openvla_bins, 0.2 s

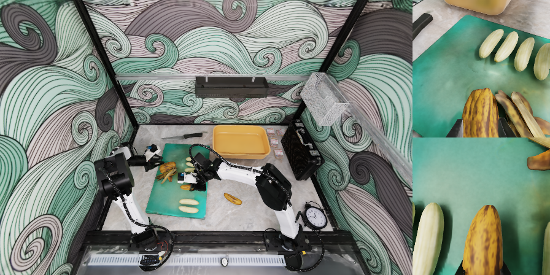R -77 257 873, -55 59 60, -8 -75 66, 26. L -253 130 943, 79 8 60, 39 69 -60, 30. Camera 892, 0 -65 -76

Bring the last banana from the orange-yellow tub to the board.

129 134 134 128 129 128 65 128 128 128 128 128 128 83
